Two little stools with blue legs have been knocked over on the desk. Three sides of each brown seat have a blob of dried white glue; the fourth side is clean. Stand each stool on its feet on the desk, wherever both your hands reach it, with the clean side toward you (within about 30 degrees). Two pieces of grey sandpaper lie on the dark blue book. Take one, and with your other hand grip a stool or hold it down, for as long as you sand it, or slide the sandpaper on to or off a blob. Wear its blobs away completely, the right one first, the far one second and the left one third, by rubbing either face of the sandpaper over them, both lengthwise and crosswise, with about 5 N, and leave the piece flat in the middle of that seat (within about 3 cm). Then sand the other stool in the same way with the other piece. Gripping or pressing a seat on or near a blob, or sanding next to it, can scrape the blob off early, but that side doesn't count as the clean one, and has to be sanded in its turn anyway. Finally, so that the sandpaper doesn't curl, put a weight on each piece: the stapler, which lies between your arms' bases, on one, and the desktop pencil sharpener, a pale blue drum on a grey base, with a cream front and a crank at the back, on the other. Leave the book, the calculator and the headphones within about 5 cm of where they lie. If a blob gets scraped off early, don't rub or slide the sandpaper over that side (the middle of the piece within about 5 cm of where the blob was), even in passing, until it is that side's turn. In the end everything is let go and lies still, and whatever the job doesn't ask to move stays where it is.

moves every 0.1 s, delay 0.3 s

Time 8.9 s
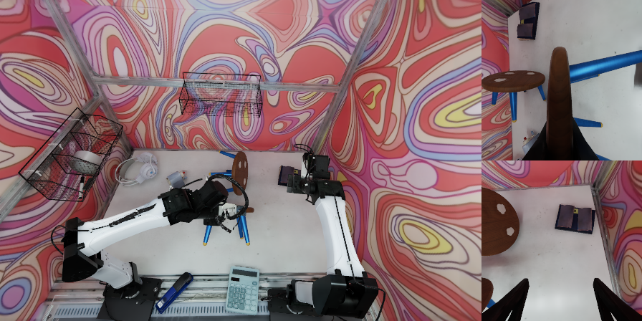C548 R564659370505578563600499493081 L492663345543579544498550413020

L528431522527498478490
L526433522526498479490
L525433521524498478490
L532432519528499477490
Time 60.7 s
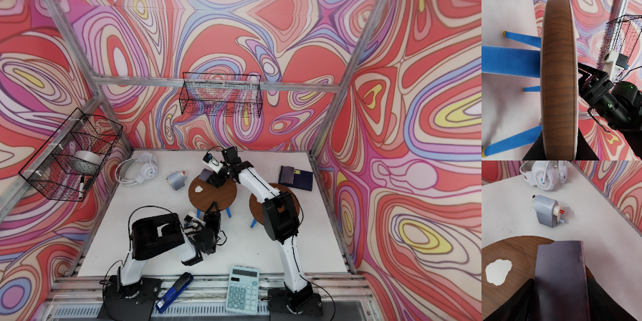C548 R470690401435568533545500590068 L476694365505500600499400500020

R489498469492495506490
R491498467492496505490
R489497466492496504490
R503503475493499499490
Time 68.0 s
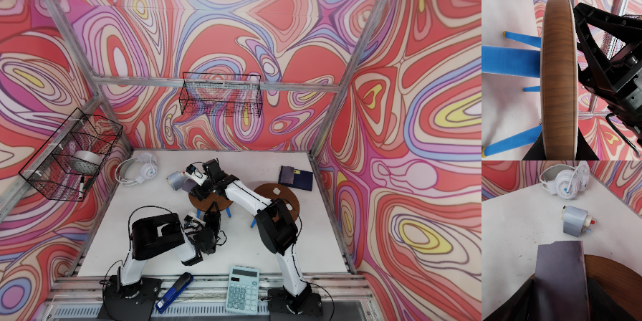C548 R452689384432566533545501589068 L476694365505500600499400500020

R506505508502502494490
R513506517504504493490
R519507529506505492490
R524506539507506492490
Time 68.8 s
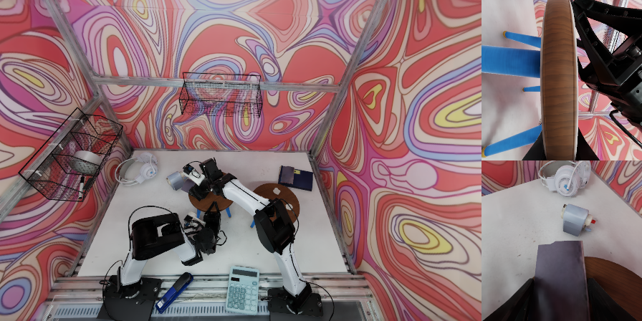C548 R452689386435568534546499589068 L476694365505500600499400500020

R502506494494497502490
R496506484492495503490
R490505472491494504490
R485504461490493505490
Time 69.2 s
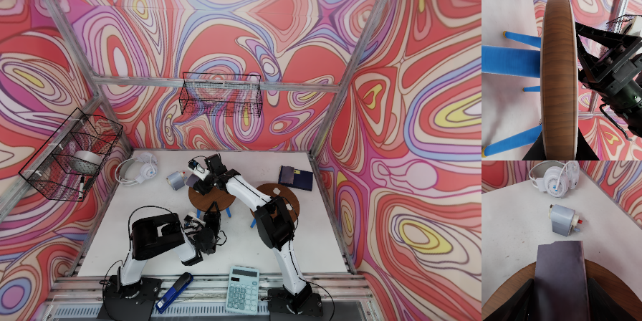C548 R455689391436567536547498588068 L476694365505500600499400500020

R485503462491493504490
R483503460492493503490
R485502462492494502490
R504506473494498497490
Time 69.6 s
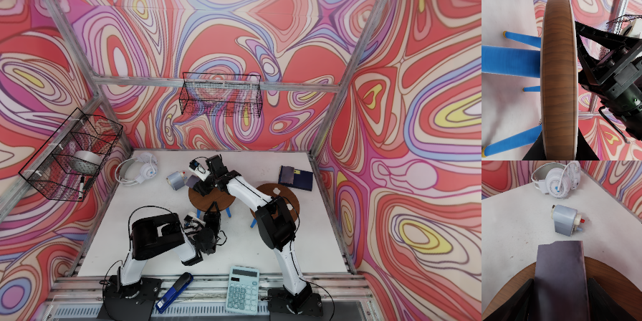C548 R454690388433566534546502589068 L476694365505500600499400500020

R520511482495501493490
R533516491496503489490
R534515494496503489490
R535515492495503490490
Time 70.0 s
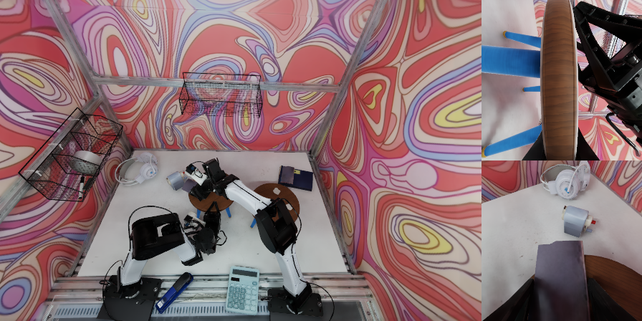C548 R452689384432565533545502589068 L476694365505500600499400500020

R537514489493502492490
R531491492495502495490
R520466496497501497490
R501461503499501500490
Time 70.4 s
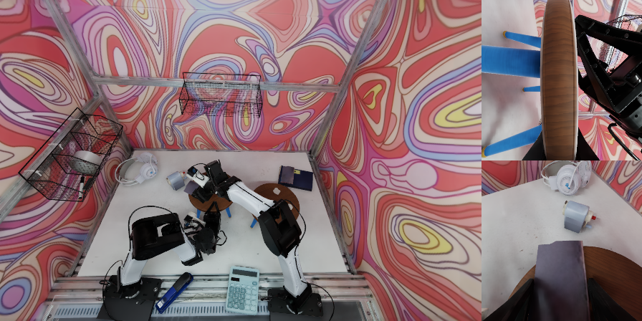C548 R457690381434568533544500590068 L476694365505500600499400500020

R485458510502501503490
R471456519506500507490
R465469524508500508490
R461480521508499508490
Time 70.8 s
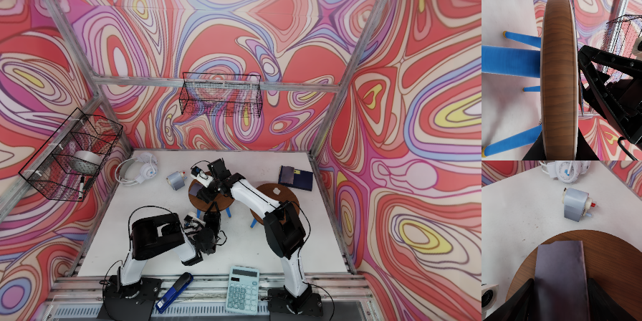C548 R461687380439574529546503589068 L476694365505500600499400500020

R472496515508499507490
R483505511509500507490
R493509508508500506490
R506508517508503501490
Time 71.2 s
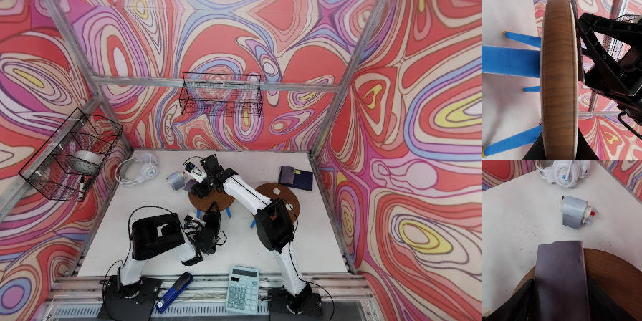C548 R452689385438573530546502589068 L476694365505500600499400500020

R517508527507505495490
R519508528506505493490
R519507530506504493490
R523507534506504493490
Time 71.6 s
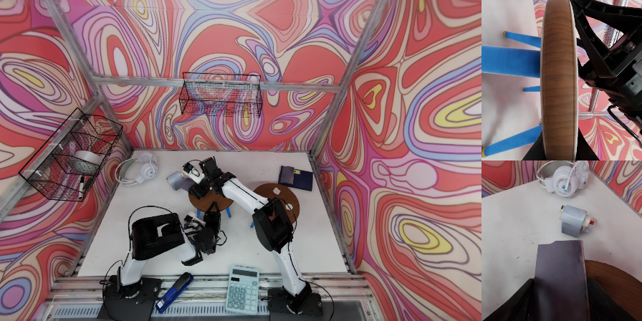C548 R451690386435568534546500589068 L476694365505500600499400500020

R525511516501502494490
R526514496497499495490
R525516478493497496490
R532515478494498494490
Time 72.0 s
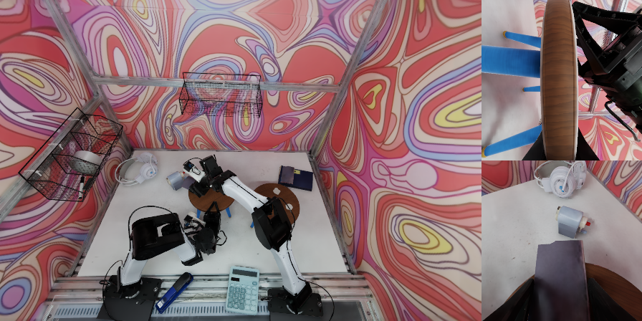C548 R452689390435568535546498589068 L476694365505500600499400500020

R535514481494499493490
R535514484496499492490
R535513486497500493490
R524493492498500496490
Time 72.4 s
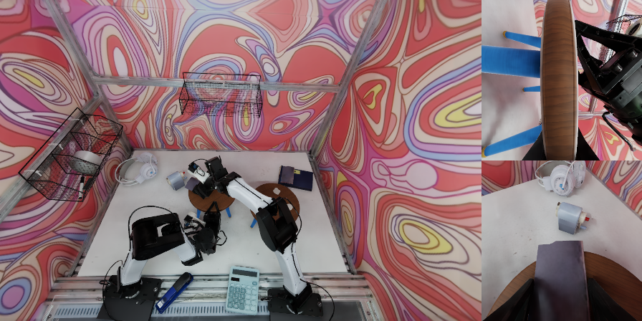C548 R457690386434568533545500589068 L476694365505500600499400500020

R514472499498500500490
R512462504500500501490
R515455507502500502490
R520459508505500504490
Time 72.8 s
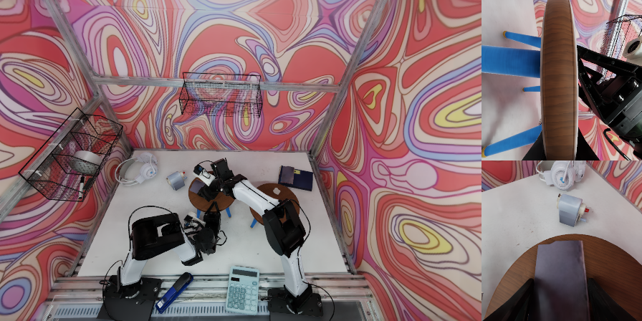C548 R462689383436571531545502589068 L476694365505500600499400500020

R523462506507499506490
R520472504508499506490
R515480502508498507490
R508485504509498507490
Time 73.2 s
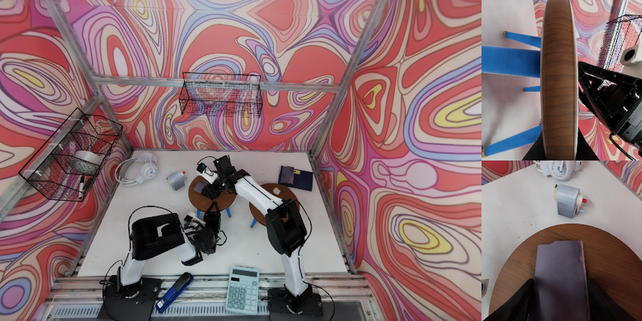C548 R468688383439574529547505588068 L476694365505500600499400500020

R503490505508498506490
R502493505506498505490
R501495505505499504490
R501497505504499503490
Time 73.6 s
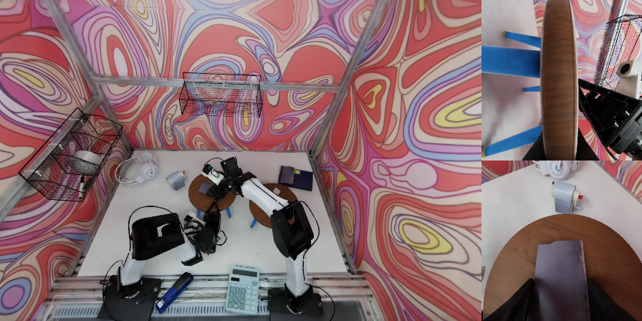C548 R472689382436571531546502589068 L476694365505500600499400500020

R501499504503500502490
R502501503
R502503503
R502505502
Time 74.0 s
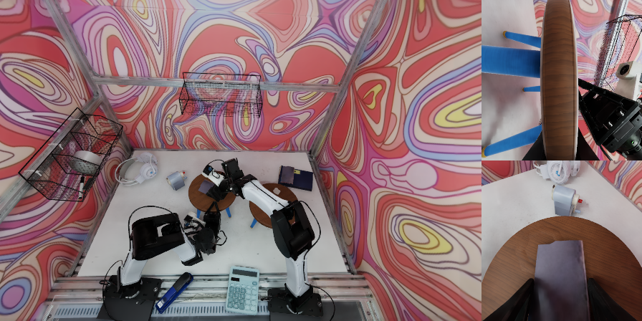C548 R471690383435569532545501589068 L476694365505500600499400500020

R502505501
R503504501
R503504501
R503503501
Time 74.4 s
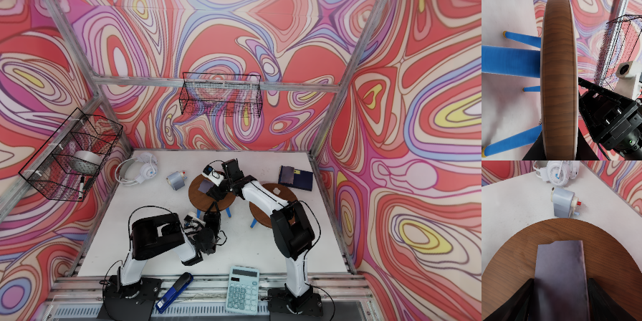C548 R471690384434567534545500589068 L476694365505500600499400500020

R500500500
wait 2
R503500502
R503500502
R503500502
R503500502
R503500502
R503500502
R503500502
R503500502
R503500502
R507503505500501499490
R510504507499502498490
R511506508499502497490
R512507508499502496490
R514508510499502495490
R516509511498503495490
R517510511498503495490
R516508511498503497490
R515508511498503499490
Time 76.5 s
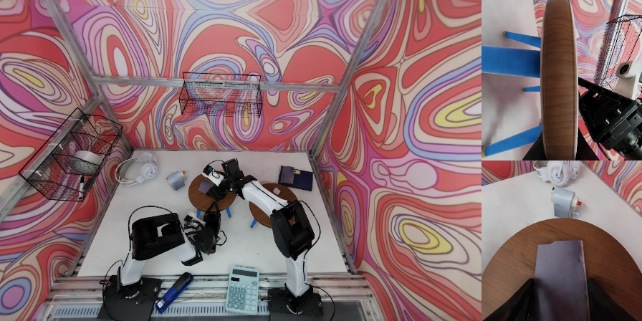C548 R471690384434568533545500589068 L476694365505500600499400500020

R514508510498503499490
R513508509498503499490
R512509507498503499490
R511509507498503498490
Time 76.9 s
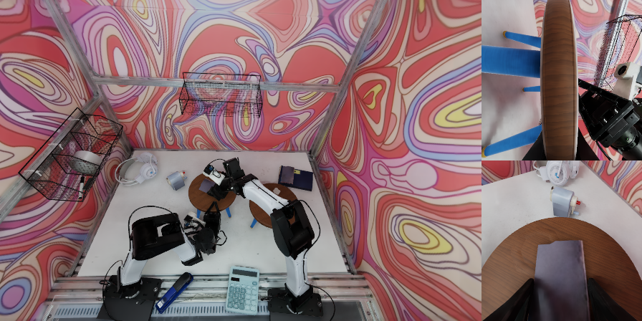C548 R472690385434567533544500590068 L476694365505500600499400500020

R500500500500500500490
R500500500
hold
hold
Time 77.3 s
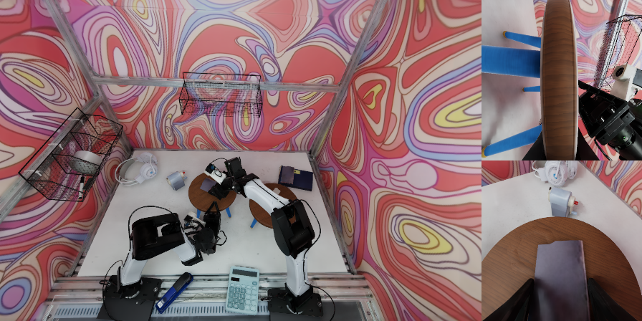C548 R473690386434567533545500589068 L476694365505500600499400500020

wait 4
R500496500500500500516
R500492500500500500516
R500487500500500500512
R501481501
R502469500
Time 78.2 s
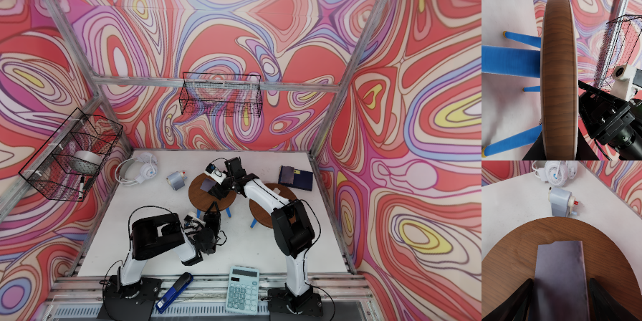C548 R473690386434567533544500590082 L476694365505500600499400500020

R503457500
R507446498503500503500
R509435497506499505500
R509433497509498507500
